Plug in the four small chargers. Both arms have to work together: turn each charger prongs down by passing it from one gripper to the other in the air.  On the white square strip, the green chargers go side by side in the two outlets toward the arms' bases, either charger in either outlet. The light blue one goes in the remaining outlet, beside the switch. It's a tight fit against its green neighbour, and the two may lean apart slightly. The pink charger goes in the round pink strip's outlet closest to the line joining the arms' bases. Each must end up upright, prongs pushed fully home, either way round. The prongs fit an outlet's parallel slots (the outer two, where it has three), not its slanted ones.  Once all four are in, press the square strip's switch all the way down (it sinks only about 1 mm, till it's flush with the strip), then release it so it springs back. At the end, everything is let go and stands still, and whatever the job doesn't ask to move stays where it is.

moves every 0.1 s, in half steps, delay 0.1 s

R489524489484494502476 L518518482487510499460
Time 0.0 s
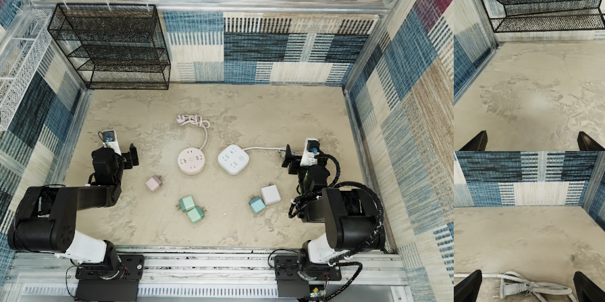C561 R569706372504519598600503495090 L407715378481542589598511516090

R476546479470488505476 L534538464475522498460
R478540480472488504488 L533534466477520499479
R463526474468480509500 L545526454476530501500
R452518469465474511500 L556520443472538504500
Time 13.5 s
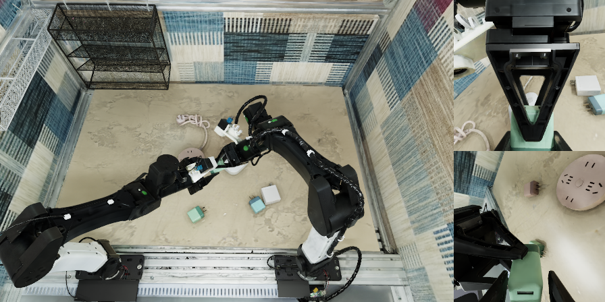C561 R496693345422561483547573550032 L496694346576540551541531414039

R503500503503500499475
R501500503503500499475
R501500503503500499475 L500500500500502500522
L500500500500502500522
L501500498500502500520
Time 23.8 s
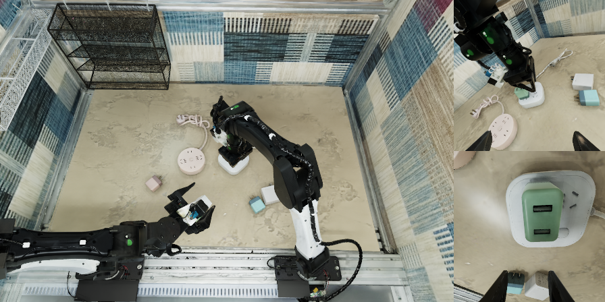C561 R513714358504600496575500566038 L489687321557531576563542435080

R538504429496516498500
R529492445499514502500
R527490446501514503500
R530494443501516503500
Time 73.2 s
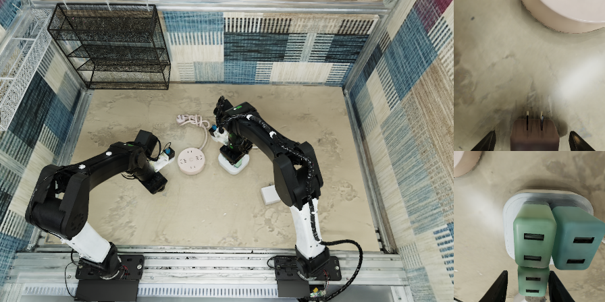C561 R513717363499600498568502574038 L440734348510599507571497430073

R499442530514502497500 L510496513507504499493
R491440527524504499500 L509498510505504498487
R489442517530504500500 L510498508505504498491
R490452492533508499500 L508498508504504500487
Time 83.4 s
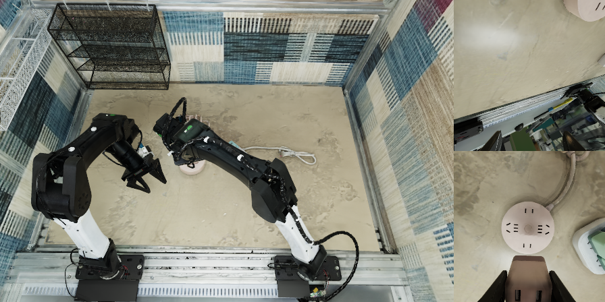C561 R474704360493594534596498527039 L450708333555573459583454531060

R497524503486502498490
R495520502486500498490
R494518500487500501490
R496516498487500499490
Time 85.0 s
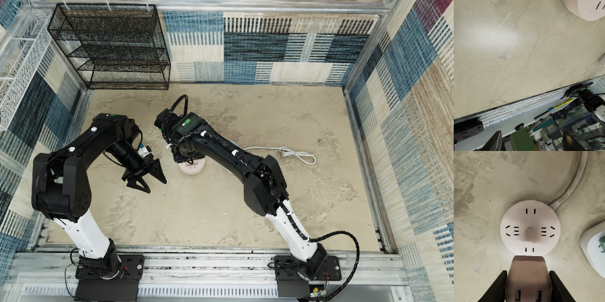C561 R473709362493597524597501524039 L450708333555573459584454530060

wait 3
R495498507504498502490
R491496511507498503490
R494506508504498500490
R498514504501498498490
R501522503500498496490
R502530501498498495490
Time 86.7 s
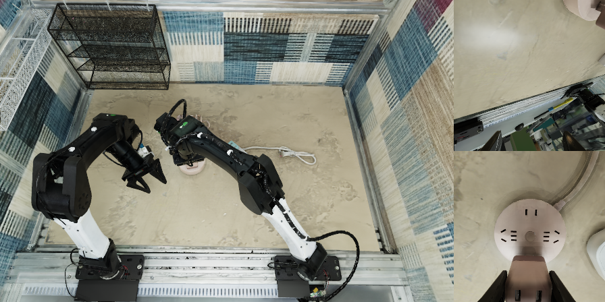C561 R473715362496598522597498525039 L450708333555573459584454530060

R503528499498498495490
R503532497496498494490
R506530496496498494490
R508532492495498491490
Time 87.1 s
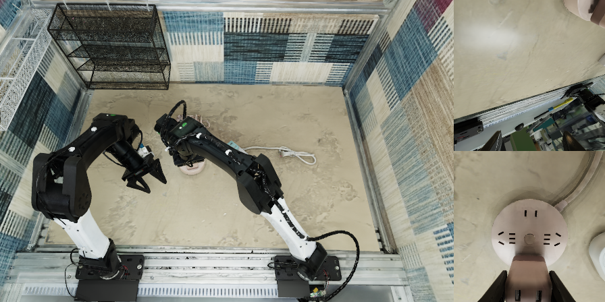C561 R473717362497598521597498525039 L450708333555573459584454530060

R512542486493498491490
R516550483491498490490
R520560478490498487490
R525566471486498486490
R528566468486498486490
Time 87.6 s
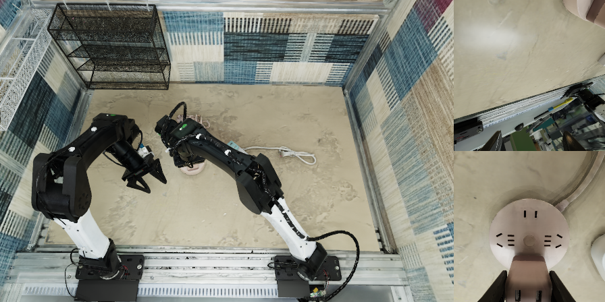C561 R473719362497598521597497525039 L450708333555573459583454530060

R532574465484498482490
R540596456477498477490
R548616446471498471490
R547616448471498471490
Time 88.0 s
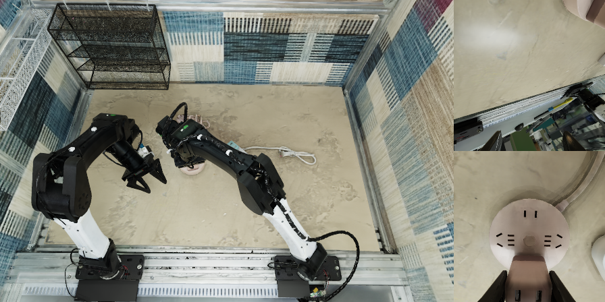C561 R473719362496597522597498525039 L450708333555573459583454530060

R547616448471498471490
R547614448470498468490
R547614448470498468490
R536586461479498476490
R523558475486500486490
R512530486495500491490
R503504497501500498490
R503506497
R505506498
R504508495
R504508495
R504508495
R504508495
R504508495
R504508495
R504506495501500498515
R504504495501500498515
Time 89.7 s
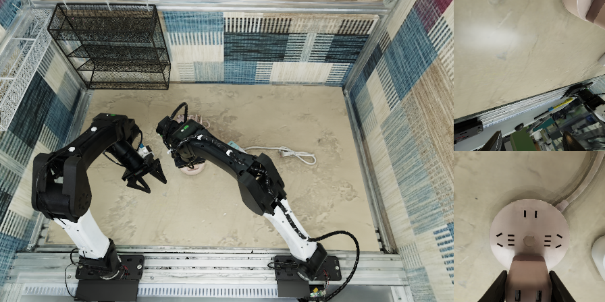C561 R473719362495597523597499525039 L451708333555573459583454530060

R511500489498500495514
R519492486495500491500
R525480482494500489500
R526468480492500488500
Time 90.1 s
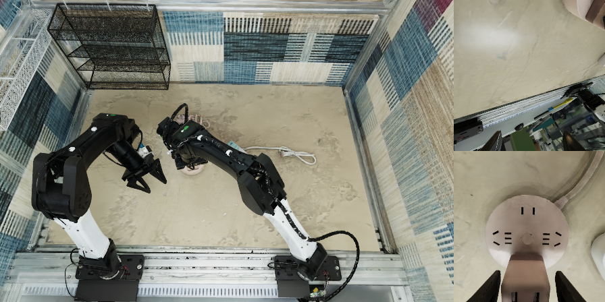C561 R474719361497598521597497525052 L451708333555573459583454530060

R486442498499498508500
R449426513505498526500
R478434517498494536500
R521450511487490538500
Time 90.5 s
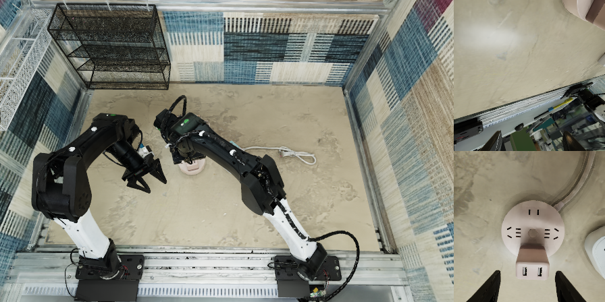C561 R471709362490597523597503526053 L451708333555573459583454530060

R568472502480488533500
R580452511485490535500
R570440509491488537500
R536444502497484533500
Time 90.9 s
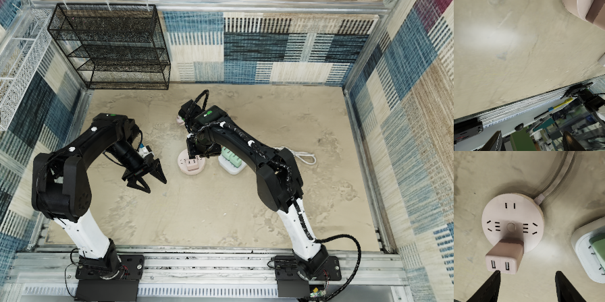C561 R484710364481598510596516523053 L451708333555573459583454530060

R536456491493484532500
R545468486490484530500
R565470484485484531500
R555466493490488528500
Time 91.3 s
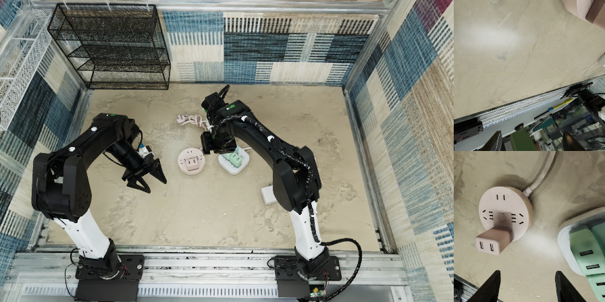C561 R493708364469595503592529525053 L451708333555573459583454530060

R552460504497488529500
R551462508500486530500
R556462512502486531500
R546466508504488528500
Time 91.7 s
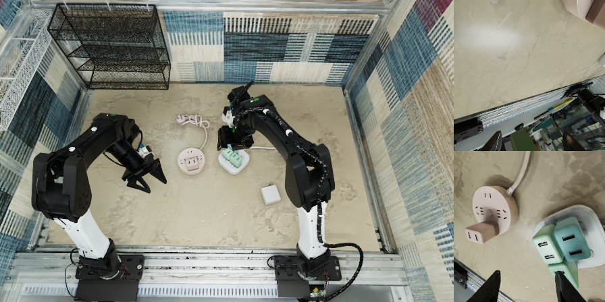C561 R504707368459591499588540524053 L451708333555573459583454530060

R546480510506488522460
R543496507507486520460
R544506509508486518466
R531502509506488516486
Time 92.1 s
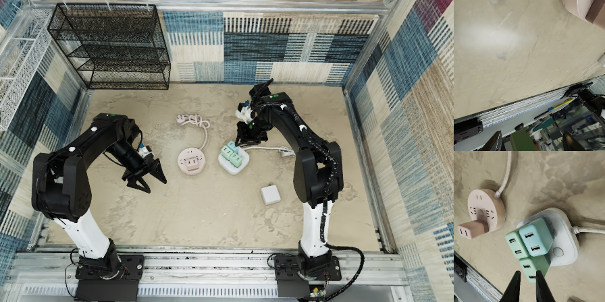C561 R515708372452588499585547525008 L451708333555573459583454530060

R511514500505490513500
R489528489500490511500
R478538480496490509500
R478526484497492507500
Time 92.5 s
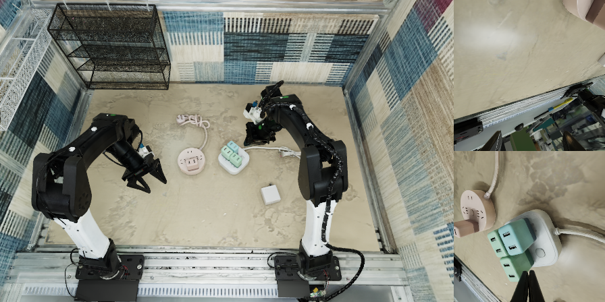C561 R520711374450586500583549526000 L451708333555573459583454530060

R478526486497494507500
R478528484497494507500
R479530483495494507500
R481528483495494507500
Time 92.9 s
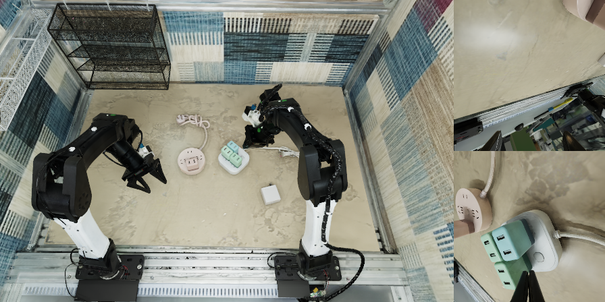C561 R519714373449586500583549527000 L451708333555573459583454530060

R480526485495496507500
R481526483493496506500
R482526482493496506500
R481522483493496506500
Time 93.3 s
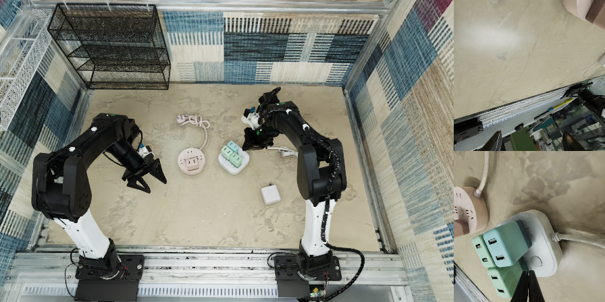C561 R519717373449586499583549527000 L451708333555573459583454530060

R484516482493496506500
R483512484493496506500
R485510485493496506500
R485508485493496506500
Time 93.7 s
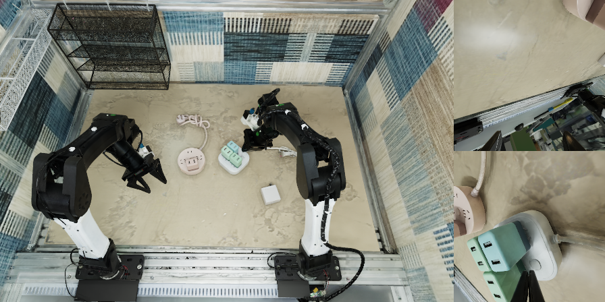C561 R519719373449586499583549527000 L451708333555573459583454530060

R485508485493496506500
R486506486496498505500
R490504487
R497502492
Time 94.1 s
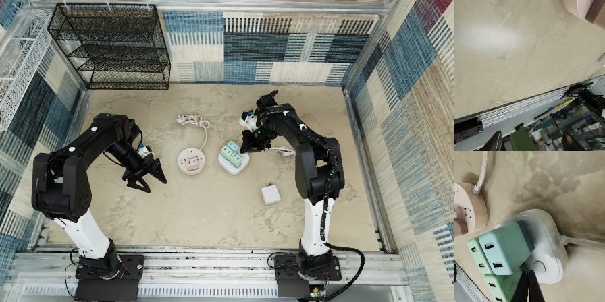C561 R517720371448585496582551527000 L451708333555573459583454530060

R498494499
R500494504
R501494503
R501494503
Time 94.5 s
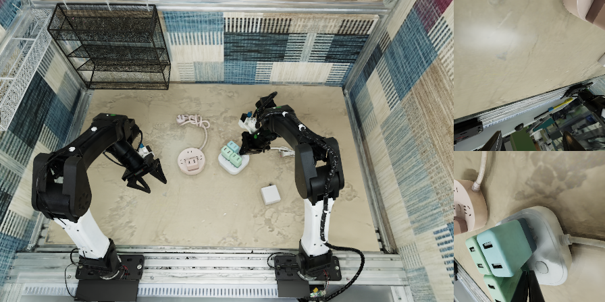C561 R517720370447585496581552527000 L451708333555573459583454530060

R501494503
R502494501
R502494501
R502494501
R502496501
R502494501
R502496501
R502496501
R502496501
R502496501
R502496501
R502496501
R502496501
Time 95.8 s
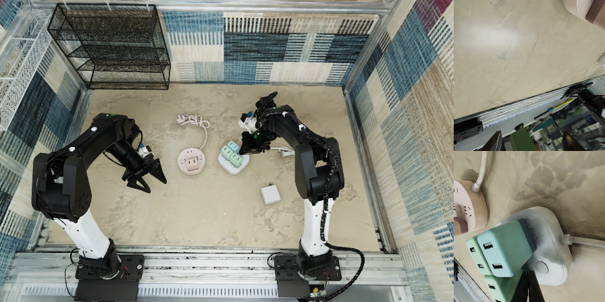C561 R517720371447585496581552527000 L451708333555573459583454530060

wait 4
R503512497497500497500
R506522496493500495500
R507530494492500494500
R508538492490500494500
R508544492488500493500
R506552490486500492500
R515564485483500489500
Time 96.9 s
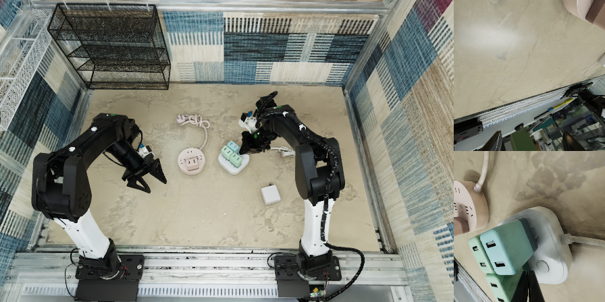C561 R517720371447585496581552527000 L451708333555573459583454530060

R519572480485500485500
R524572478485500485500
R518560484488500486500
R517554490490500487500
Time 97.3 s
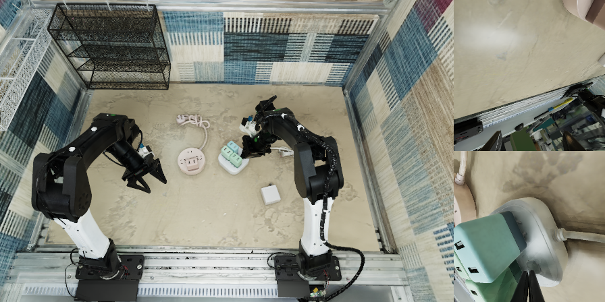C561 R518724368450587492583550525000 L451708333555573459583454530060

R515552491492500488500
R515556489489500489500
R516558487489500489500
R520560484488500486500
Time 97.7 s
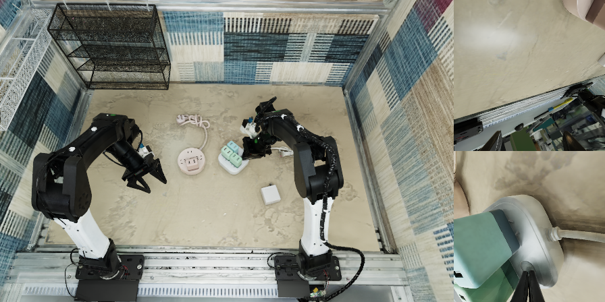C561 R519726368452587493584548525000 L451708333555573459583454530060

R520566482489500485500
R520566482489500485500
R522566483489500485500
R522564483487500484500
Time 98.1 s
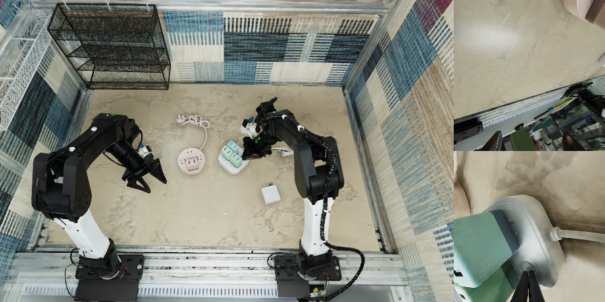C561 R519726368451587493583549524000 L451708333555573459583454530060

R522564483487500484500
R522564483487500484500
R522564483487500484500
R522564483487500484500
R522564483487500484500
R522564483487500484500
R522564483487500484500
R522564483487500484500
R515548489491500490500
R506532496496500494500
R496508505500498500500
R486484514505498509500
R488468514506498507500
R488454514506498507500
R491458511504500506500
R492466508
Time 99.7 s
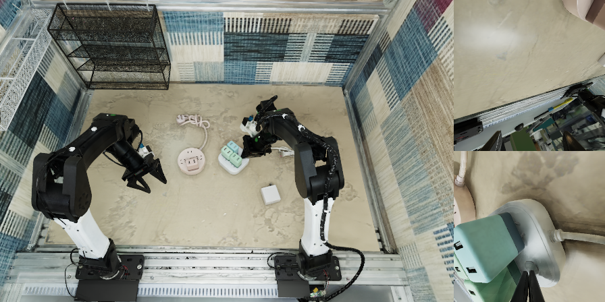C561 R518723369450586494583550525000 L451708333555573459583454530060

R495480502
R495488502
R492490503
R492488503
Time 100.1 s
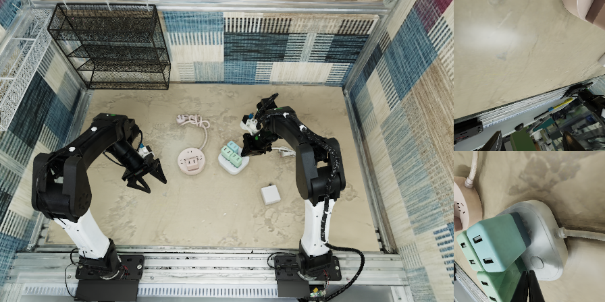C561 R518721369449586495583550526000 L451708333555573459583454530060

R494490504
R497496503
hold
hold
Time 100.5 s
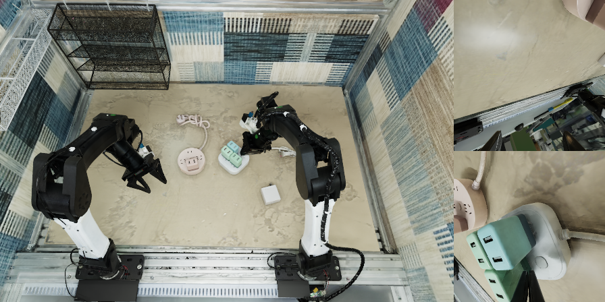C561 R517720370448585495582552526000 L451708333555573459583454530060

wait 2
R499512502
R497520503497498501500
R497530503494498500500
R497542501492500499500
R500550496488500497500
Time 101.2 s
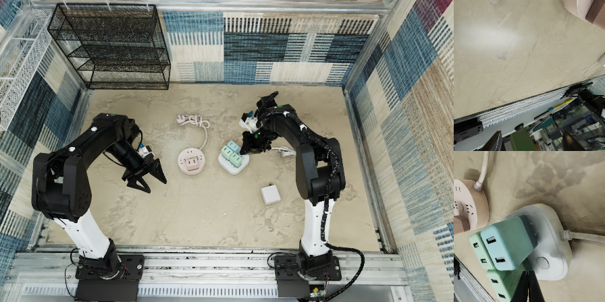C561 R517719370447585495581552526000 L451708333555573459583454530060

R502554490488500497500
R510558487489500491500
R516560483490500487500
R519564480491500485500
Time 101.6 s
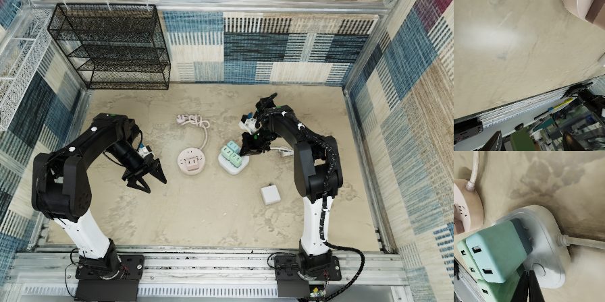C561 R517722370447585493581552525000 L451708333555573459583454530060

R519560480491500485500
R521560481492500484500
R520556484492500484500
R520558482492500484500
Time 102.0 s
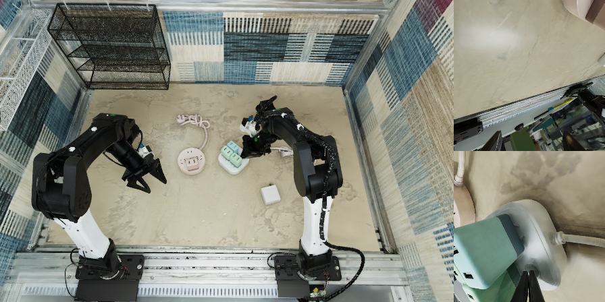C561 R518725369450586492583551524000 L451708333555573459583454530060

R521558481492500484500
R524564478491500481500
R527566477491500479500
R527566477491500479500
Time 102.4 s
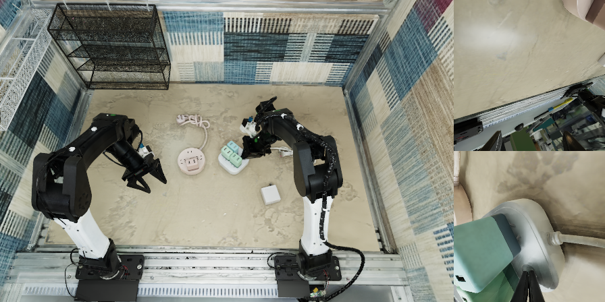C561 R518726369450586492583550524000 L451708333555573459583454530060

R527564477491500479500
R525564476489500480500
R525564476489500480500
R525564476489500480500
R525564476489500480500
R525564476489500480500
R525564476489500480500
R527564477489500480500
R527564477490500478500
R527564477490500478500
R513546479492500488500
R500528485494498500500
R499508482
R499486482495498502500
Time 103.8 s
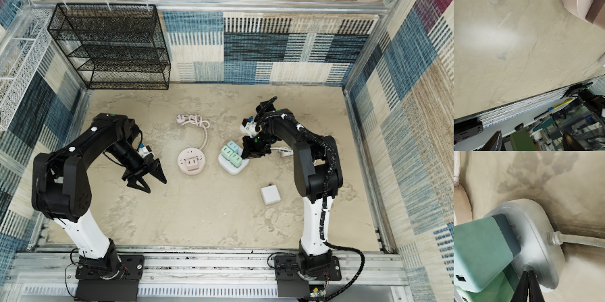C561 R518726369450586493583550524000 L451708333555573459583454530060

R506466485
R515446491498498499500
R519422501504498500530
R523406507508498501530
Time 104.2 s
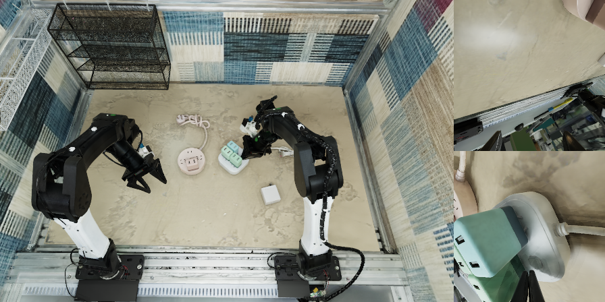C561 R518722367449586490583551523005 L451708333555573459583454530060

R527400509510498502520
R527402507508498501500
R519436497
R512468488
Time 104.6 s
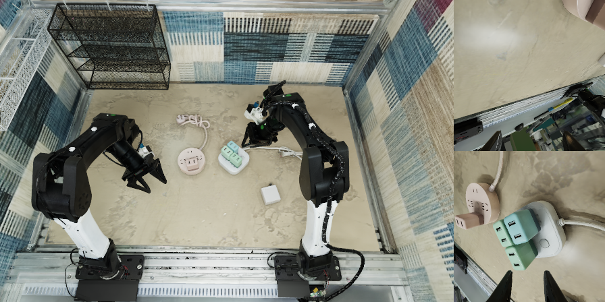C561 R521706372448585497582551525029 L451708333555573459583454530060

R507492483
R505500487
R506500492
R504500495
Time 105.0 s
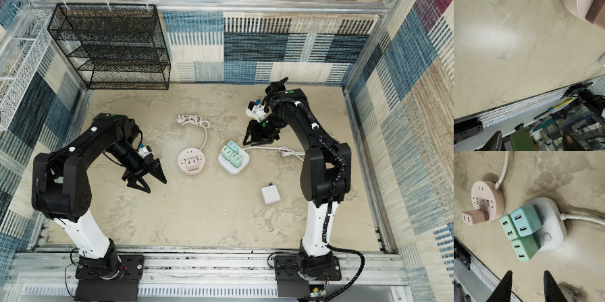C561 R522704371448585495582551525029 L451708333555573459583454530060

R503500497
R503500497
hold
hold
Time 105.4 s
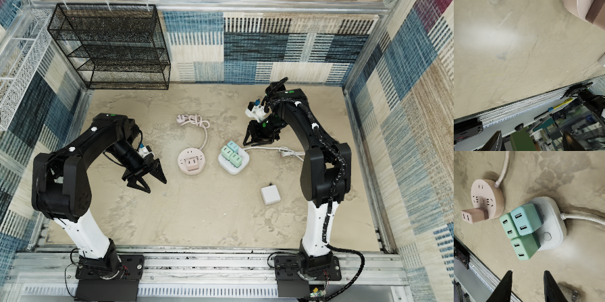C561 R522704370448585495582551526029 L451708333555573459583454530060

hold
hold
hold
hold
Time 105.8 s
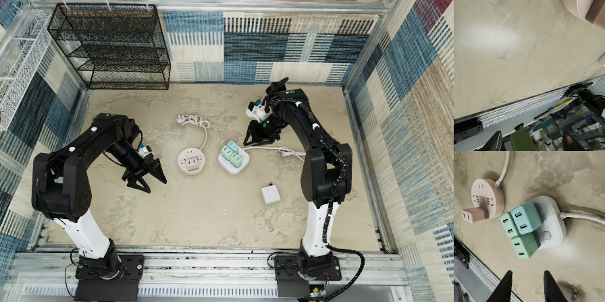C561 R522704370448585495582551527029 L451708333555573459583454530060

hold
hold
hold
hold
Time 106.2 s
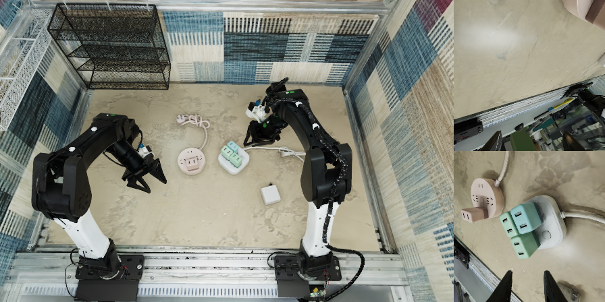C561 R522704370448585495582551526029 L451708333555573459583454530060

hold
hold
hold
hold
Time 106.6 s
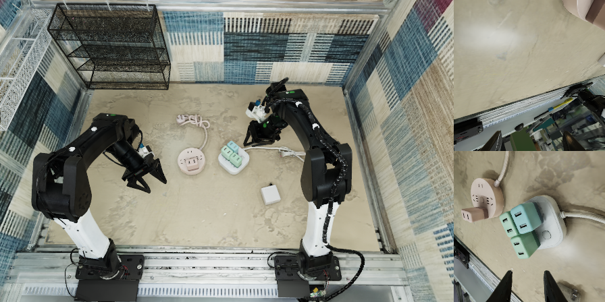C561 R522704370448585495582551526029 L451708333555573459583454530060

hold
hold
hold
hold
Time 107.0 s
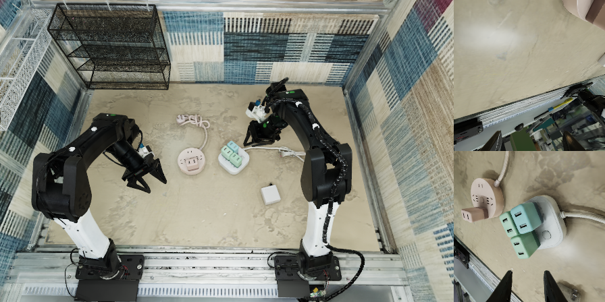C561 R522704370448585495582551526029 L451708333555573459583454530060

done
